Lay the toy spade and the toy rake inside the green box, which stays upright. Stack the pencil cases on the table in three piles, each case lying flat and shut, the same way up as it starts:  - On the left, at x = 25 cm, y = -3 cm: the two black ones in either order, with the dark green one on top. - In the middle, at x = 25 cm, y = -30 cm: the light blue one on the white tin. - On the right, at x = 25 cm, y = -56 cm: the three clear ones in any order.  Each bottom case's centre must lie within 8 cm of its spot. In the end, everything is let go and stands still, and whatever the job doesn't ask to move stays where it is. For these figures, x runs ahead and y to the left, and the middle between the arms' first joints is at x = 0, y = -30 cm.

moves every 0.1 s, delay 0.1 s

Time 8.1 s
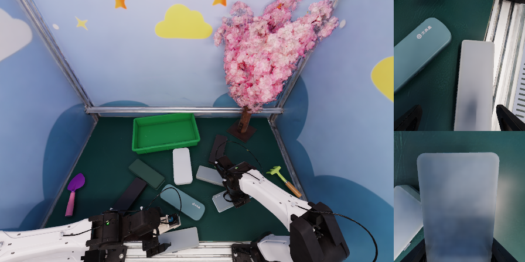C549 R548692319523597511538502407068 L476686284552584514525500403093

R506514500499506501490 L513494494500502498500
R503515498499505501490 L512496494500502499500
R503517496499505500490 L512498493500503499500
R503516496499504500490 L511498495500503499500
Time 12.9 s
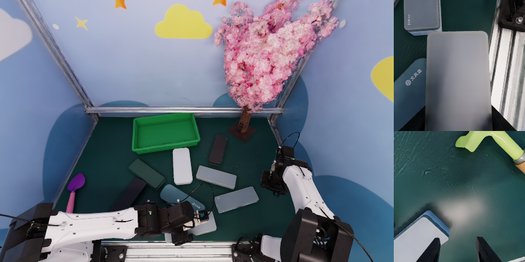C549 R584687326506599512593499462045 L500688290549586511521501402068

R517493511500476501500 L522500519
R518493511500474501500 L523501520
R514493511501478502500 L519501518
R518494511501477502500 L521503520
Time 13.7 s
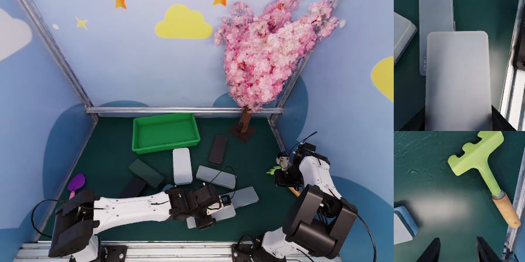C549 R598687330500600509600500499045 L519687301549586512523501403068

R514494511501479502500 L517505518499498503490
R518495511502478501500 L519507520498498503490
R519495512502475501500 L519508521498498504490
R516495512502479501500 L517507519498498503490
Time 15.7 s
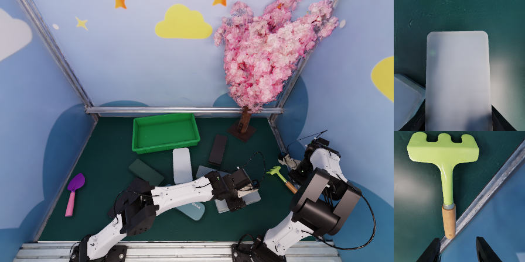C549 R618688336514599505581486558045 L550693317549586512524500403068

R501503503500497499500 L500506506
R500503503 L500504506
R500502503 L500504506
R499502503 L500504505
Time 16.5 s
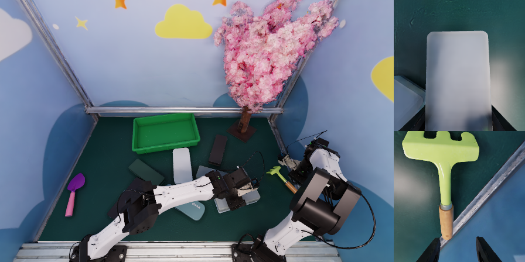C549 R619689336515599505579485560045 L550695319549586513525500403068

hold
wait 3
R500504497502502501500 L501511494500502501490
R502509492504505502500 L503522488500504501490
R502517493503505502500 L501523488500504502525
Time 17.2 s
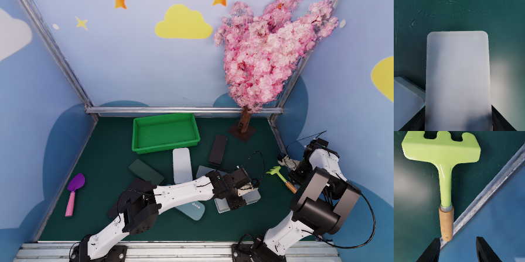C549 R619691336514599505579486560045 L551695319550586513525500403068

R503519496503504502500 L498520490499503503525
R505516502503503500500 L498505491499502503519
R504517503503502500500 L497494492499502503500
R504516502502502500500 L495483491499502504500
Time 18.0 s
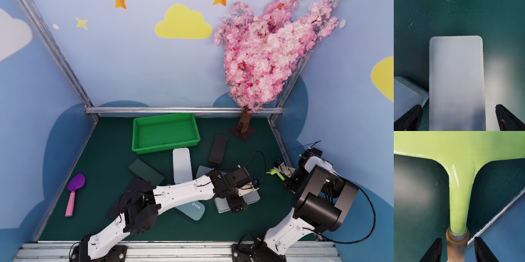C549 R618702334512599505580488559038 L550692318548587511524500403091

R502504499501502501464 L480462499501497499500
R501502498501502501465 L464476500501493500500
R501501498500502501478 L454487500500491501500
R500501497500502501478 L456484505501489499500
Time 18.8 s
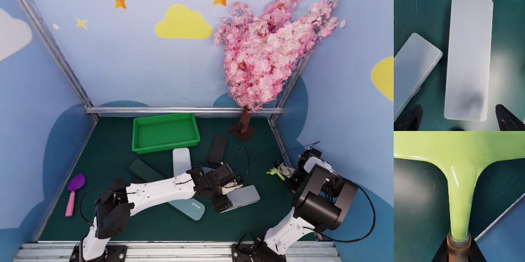C549 R618703334512599505580487559023 L531686317543589514533499406091

R492484494497501503490 L461488503501490501500
R490476494496501503490 L454491503501489502500
R492474495497501503490 L461489504501490501500
R489472502498503504490 L461489503501490501500
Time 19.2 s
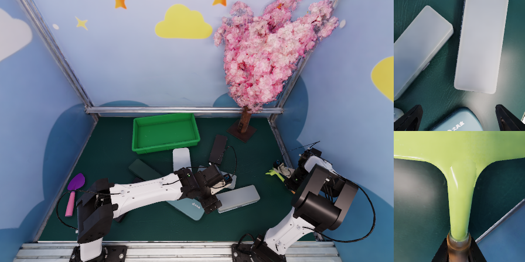C549 R616702332509600501580492559023 L519686317540590516540499408091

R486471507497504505490 L459490502501490502500
R483470511497505507490 L452493500500489503500
R484477508497505507490 L460493501500490503500
R481486510496506508490 L459494500500490503500
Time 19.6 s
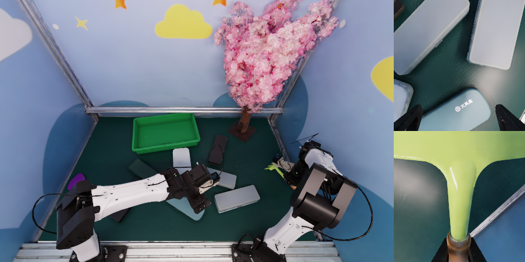C549 R613695336506600500581495559023 L507685318537591518547499412091

R478491513496506508490 L455496498499490504500
R476490523498506507490 L447499496498489506500
R481489521499506505490 L455497498499490505500
R483493519500506503490 L455497498499490505500
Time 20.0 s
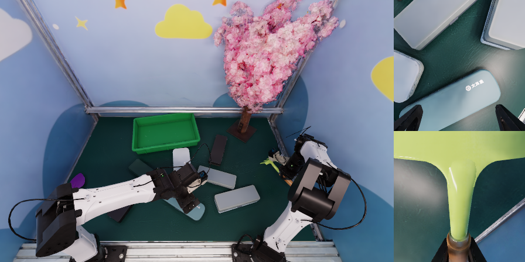C549 R607693342501600497582501557023 L496685318533592520554499416091

R484497519500507501490 L452499496498490506500
R483500522500506499490 L445501495498489506500
R486499519500506499490 L454499496498491506500
R492503513500506499490 L454499495498491505500
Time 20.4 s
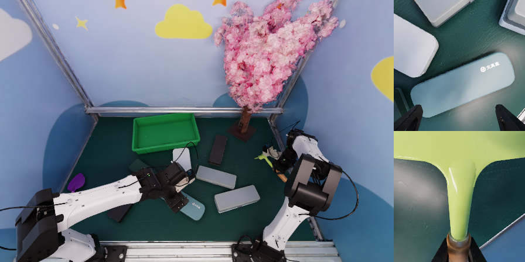C549 R601694349500600496583502556023 L483685318529594521561499421091

R499507507500506498490 L453500495498490505500
R501512505500505498490 L444503493497489506500
R502510504500504498490 L457501493497492506500
R502508501499503498490 L458501493497492505500
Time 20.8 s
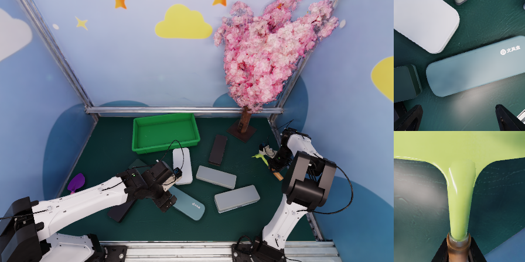C549 R599697351500600496585502553023 L471684318525594522568499427091

R501505500500503498490 L455503492497492505500
R502505499 L445504490496490506500
R502503498 L459502490497494505500
R502500500 L461502490497495505500
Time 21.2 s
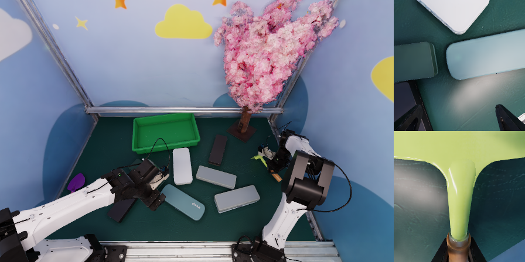C549 R599700351500600495585502552023 L459684319521595523576499435091

R503498501 L458505490496495505500
R502497500 L449507489495493505500
R502498500 L449506491496493504500
R502498499 L455506492496494503500
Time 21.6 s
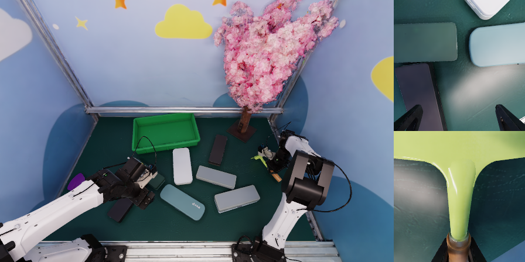C549 R599700351501600495586502552023 L447685320517596524582500442091

R502498500 L462507493496496503500
R501498500 L469507492497498502500
R501498500 L476509491497499502500
R501498500 L481510490497500502500
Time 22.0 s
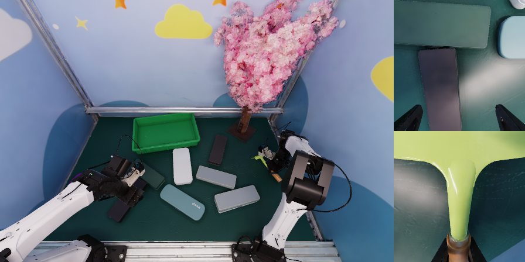C549 R599700351502600495586501551023 L435686321514596524586500450091

R500498500 L486509491497500502500
R500498500 L489508492
R500498500 L490507494498500501500
R500498500 L490508494
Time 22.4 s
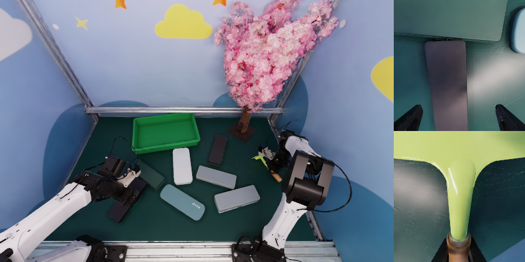C549 R599700351502600495586501551023 L431688321512597523587500451091

R500498500 L490508494498499501500
R500498500 L491508493
R500498500 L494506493
L496505493
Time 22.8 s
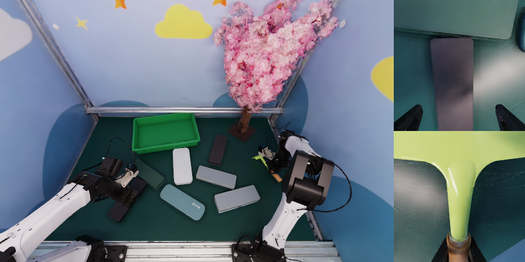C549 R599700351502600495586501551023 L429689322512597523588501453091

R500498500 L497504492
L497504492
L497504491
L498504491
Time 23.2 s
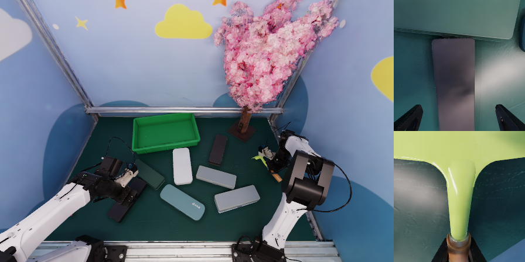C549 R599700351502600495586501551023 L428690322512596523588501452091

L498503492
L498501494
L499500495
L499500497
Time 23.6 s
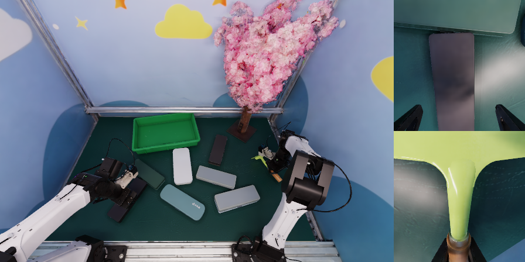C549 R599700351502600495586501551023 L428691320512597522588500452091

L500500498
hold
hold
hold
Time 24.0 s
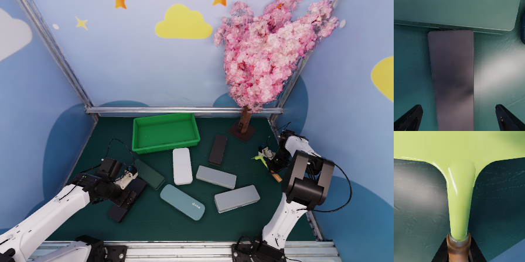C549 R599700351502600495586501551023 L428691320511597521588500452091

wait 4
R501508502
R501515503
R501515501500500500518
R500515499499500501518
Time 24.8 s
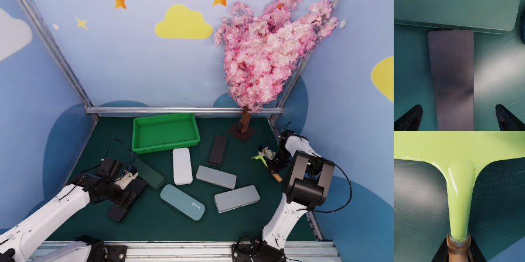C549 R600700352502600496586500551023 L428691320511597521588500452091

R499505499499500501516
R500496500
R503491501502501501500
R506487503504501501500
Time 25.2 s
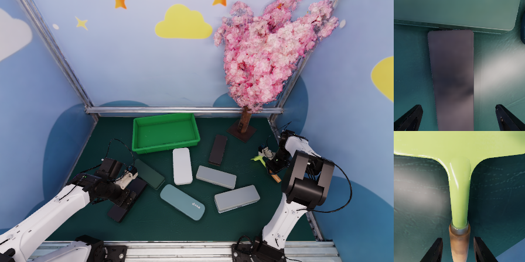C549 R600700351502600496586500551039 L428691320511597521588500452091

R505488505510501504500
R505491506515500506500
R503492505519499509500
R500493505521498511500
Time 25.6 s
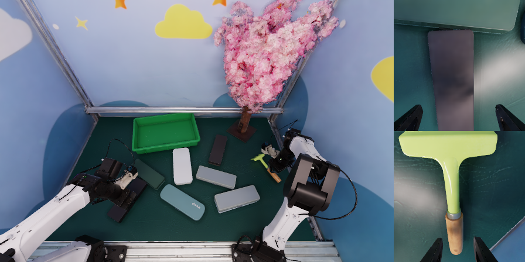C549 R601695352500600505587498549039 L428691320511597521588500452091

R498492508522497512518
R497490511523497513518
R494491510522496514510
R491493509522496515500
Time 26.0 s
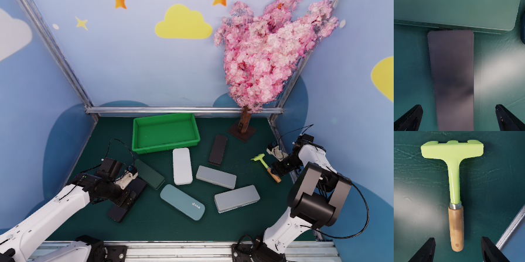C549 R601692350489597523588498548057 L428691320511597521588500452091

R490495508520496514500
R489496508518496513500
R492497509513496510500
R494499509509496506500
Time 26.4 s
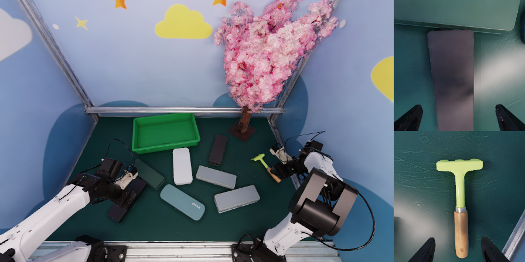C549 R599690350477590538587502549057 L428691320511597521588500452091

R496501507506497504500
R498502506505498502500
R499503505504499502500
R499504504503499502500
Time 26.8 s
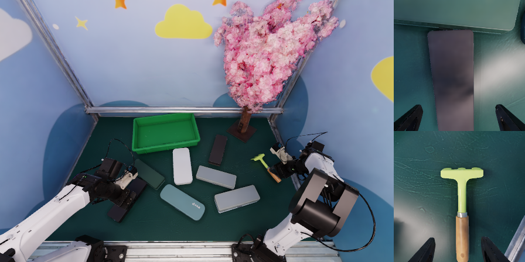C549 R598689352474587541586502550057 L428691320511597521588500452091

R500504502
R500503501
R500504500
R499504500
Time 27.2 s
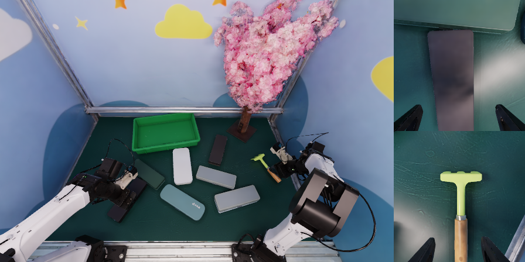C549 R598689353473586544586501551057 L428691320511597521588500452091

R499504499
R500504499
R500504499
R500503499
R500503499
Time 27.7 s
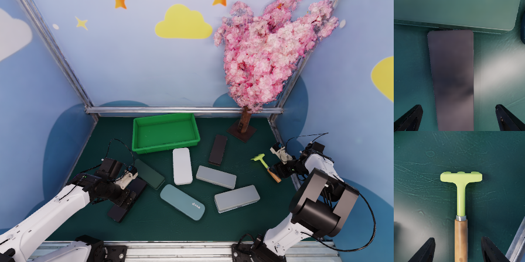C549 R598689353472585544586501551057 L428691320511597521588500452091

hold
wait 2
R500510509500502499494 L497510507501497500500
R499520519501503499494 L494520515502495500500
R499525516500503499500 L494526512501496500500
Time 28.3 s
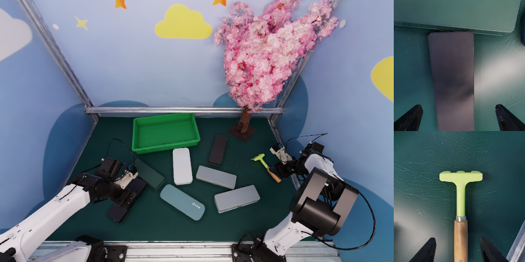C549 R598691353472585544586502551053 L428691321511597522588500452091

R499525511 L494526506
R501519505 L497521503
R503516504501502498500 L498519502
R503516504 L499519501500499500500
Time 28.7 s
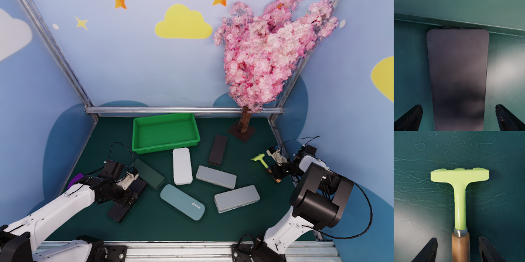C549 R597699355472585543587504550052 L426699322511597522589500455091

R502516503 L498518500
R501514502500501499483 L498516499499499500493
R501511502499501499483 L498514497499499500493
R501507502499501499460 L497510497499499500461
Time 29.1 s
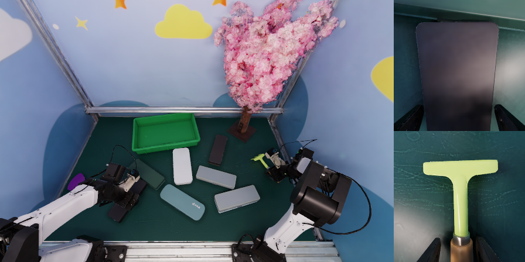C549 R597704355471586543587504550040 L426704322511597521589500455087

R501504501499501499465 L497506496499499500465
R499504498498501500479 L498506492497500500481
R498505496497501500478 L497507489495500501483
R497490496497501501478 L497495488495500501483
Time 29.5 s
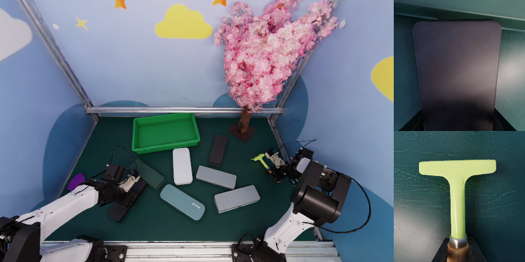C549 R597704355472585544587503550022 L426705322511597522589500455068

R496475496497501501490 L496482488495500501483
R491456500498500501490 L499472489496498501490
R487438505501499500490 L502465493498496501490
R480434515504499498490 L502471496499491501490
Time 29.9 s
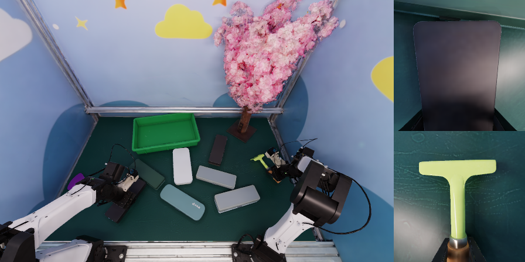C549 R596701354469586540586508550022 L426700321510597520590500455068

R474441519506499497490 L500480496499487501490
R470452519505499498490 L497488496498484501490
R477466513503501499490 L496491497499486501490
R479468517504502498490 L497490501500486501490
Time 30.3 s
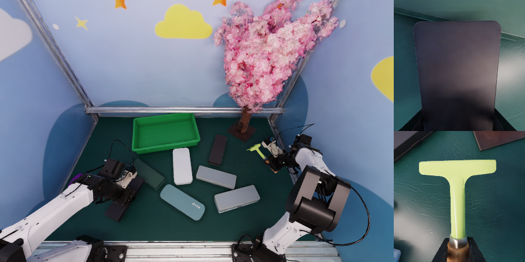C549 R587686360468585543584505554022 L427694321509597521593499464068

R478467522507502497490 L497489502500486501490
R472463529509501497490 L497488503500484502490
R477464527510501497490 L497490502500486502490
R477468529510502497490 L497492502500486502490
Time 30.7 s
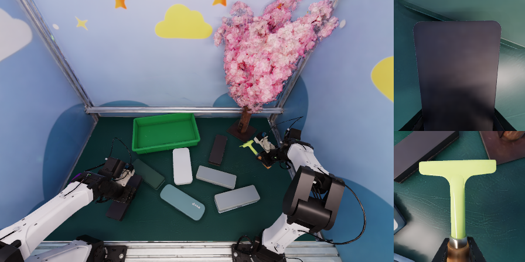C549 R578683364466584542583506555022 L427692321506597521597499476068

R474472529509503497490 L496493502499485502490
R469475531509502498490 L496492504499484502490
R473475529509502498490 L496492504500486502490
R474477529508503499490 L496493505500486502490
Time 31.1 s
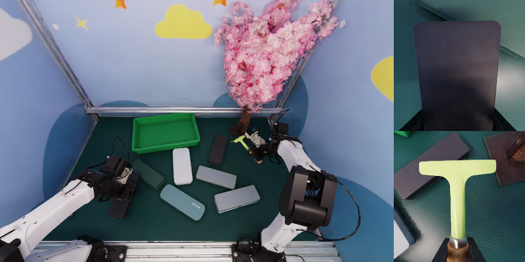C549 R567681370465583543582505557022 L427690322503598521599499488068

R473480530508503499490 L495494505500485502490
R468483532508503499490 L496493508500484502490
R471486529507502499490 L496493507501486502490
R471486529507502499490 L496494507501486503490
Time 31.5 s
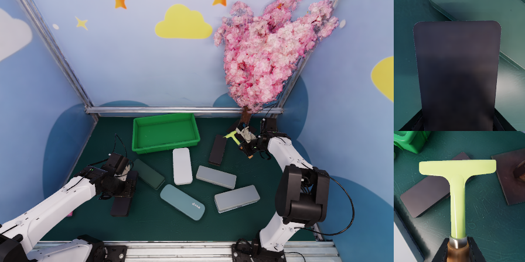C549 R557679375464582544581504558022 L427689324500598522600500501068

R471485531507503499490 L495495507501485503490
R466484533508503500490 L495496509500484503490
R471484529508502500490 L495496507501486502490
R471484528508502500490 L495497509501486502490
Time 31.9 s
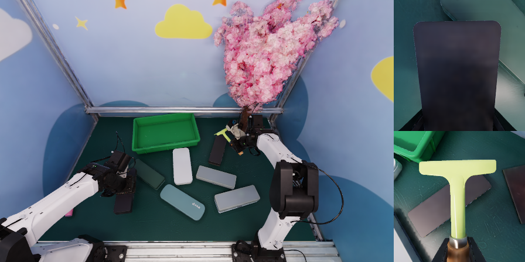C549 R546680380463582544580504559022 L427688327497598522599500514068

R470484530508503500490 L496498510502485502490
R464484533508503500490 L496498513503484502490
R470484529508502501490 L496497511503487502490
R469484528508502501490 L497498511503486502490
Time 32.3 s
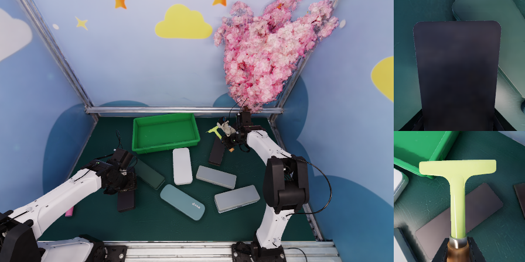C549 R535680385463582544579504561022 L426689329494598521597500526068

R469484529507503501490 L497499511503485502490
R463483533508503501490 L497502511503484502490
R469484527508502501490 L496501509503487502490
R467486524506502501490 L496501508503486502490
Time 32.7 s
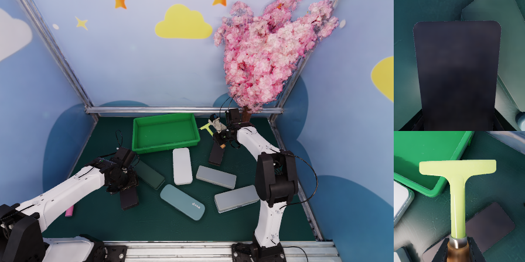C549 R525680391461581544579504561022 L426690331491597521593500538068

R467487525505502500490 L496502508502485502490
R461487528505502500490 L496504508502483502490
R457490526504502500490 L496505507502482502490
R456492522503501500490 L496505506502482503490
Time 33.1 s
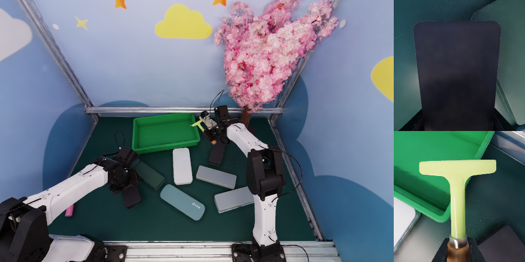C549 R514681397460580545578504563022 L426692332489597519587500550068

R457492523503502500490 L497505505502481503490
R473490518504503500490 L496502505502486503490
R474488520505503501490 L496502504502486503490
R472486522506502502490 L495502504502486503490
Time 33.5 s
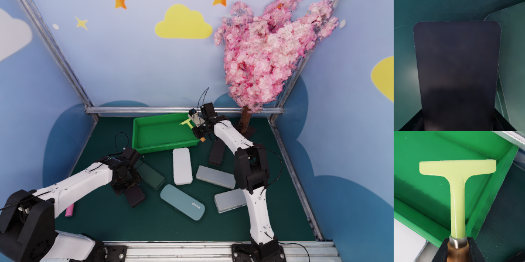C549 R501682401459581543576504565022 L426695333486597517578501562068

R463483530508502503490 L495504503502484503490
R466486524508502502490 L496503503501486503490
R468498520508501502490 L495504502501485503490
R474506520508502503490 L494505501501484503490
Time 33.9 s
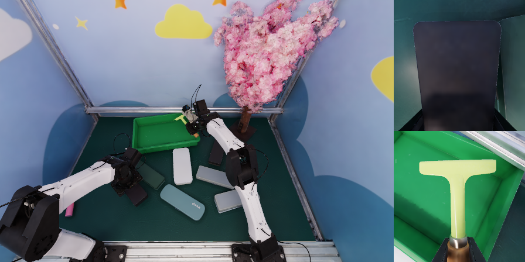C549 R492682408457578546576503565022 L426697334484597516570500572068

R477508524509502503490 L493505500501484503490
R481502525510503504490 L493504499501487504490
R486497521510503504490 L493504499501489504490
R490491516510502504490 L493505498500491504490
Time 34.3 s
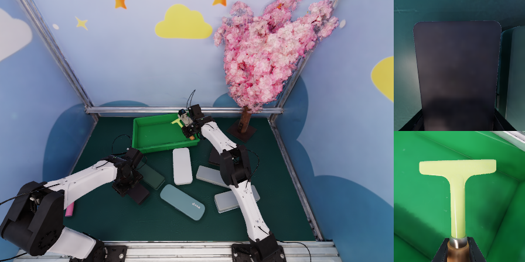C549 R487691411457578545575503566022 L425699334482597514560499580068

R492490514510502503490 L493506497499493504490
R494494511508502503490 L492506496499494504490
R495493510508502502490 L492505495499495504490
R495490511508502503490 L492505494499496504490
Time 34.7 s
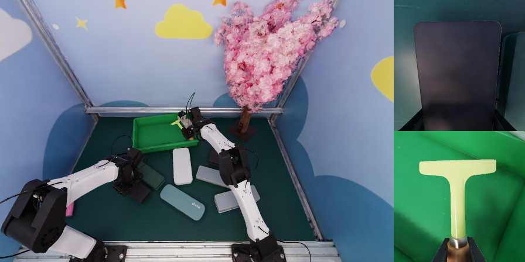C549 R486695411457577546575503566022 L426700335482597514555498583068

R495488512508502503490 L491506493498496505490
R495486512509502503490 L491507492497496505490
R495487512508502503490 L491507493497496505490
R496486511508502502490 L491506493498497505490
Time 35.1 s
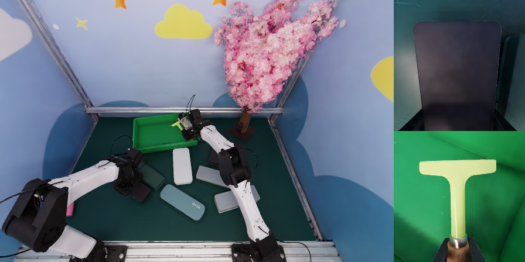C549 R486698412456577547575503566022 L426700335482597514553498585068

R496485509507502502490 L491504493498498505490
R496485509507502502490 L491503493498498505490
R497485508506502502490 L491503493498498505490
R497485507505502501490 L491503493498498505490
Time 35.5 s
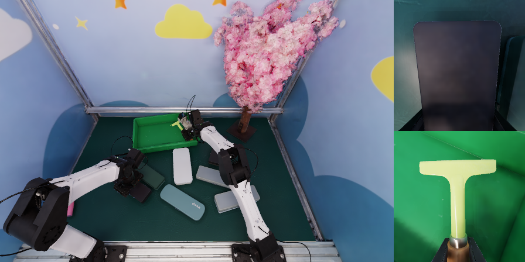C549 R486698412456576548575502566022 L425701335481597514552498585068

R497485506505502501490 L492503493498499504490
R498485506505502501490 L494502494498499503490
R497485506505501501490 L497501496
R497485505504501501490 L498500497
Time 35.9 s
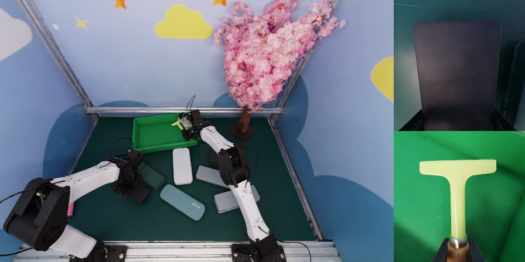C549 R486698413457575549576501565022 L424702334478597513551500586068

R496486504504500502490
R497487503503500502490
R498487503503500502490
R499489502
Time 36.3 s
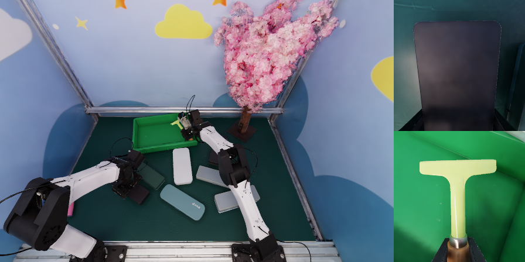C549 R485697414457574551577501564022 L423702333477597512551501586068

R500490501
R500492500
R500495500
hold
